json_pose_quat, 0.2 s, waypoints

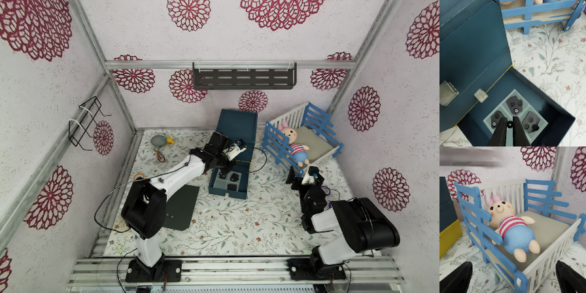R 357 -311 143, 99 -15 -4, -15 -99 -1, 94. L 387 -4 164, 41 -55 -73, -86 -51 -10, 6. Camera -116 62 882, 64 -1 -77, -1 -100 0
{"right": {"position": [0.357, -0.311, 0.143], "rotation": [0.050, 0.718, -0.059, 0.691], "gripper": 0.094}, "left": {"position": [0.387, -0.004, 0.164], "rotation": [0.142, 0.798, -0.476, 0.342], "gripper": 0.006}}

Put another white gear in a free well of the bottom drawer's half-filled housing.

{"right": {"rotation": [0.050, 0.718, -0.060, 0.692]}, "left": {"position": [0.397, -0.030, 0.100], "rotation": [0.136, 0.831, -0.454, 0.293], "gripper": 0.000}}
